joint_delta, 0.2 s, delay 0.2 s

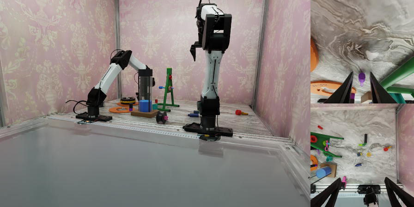R joints 17 80 108 -93 7 16, 258 -246 328, 42 0 -91, -1 -100 -1, 94. L joints -16 133 106 -72 4 -24, 384 177 15, -17 -2 -98, 15 -99 0, 36. Camera -796 -343 273, 92 33 -19, 34 -94 0

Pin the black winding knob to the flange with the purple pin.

L501497498499500501464
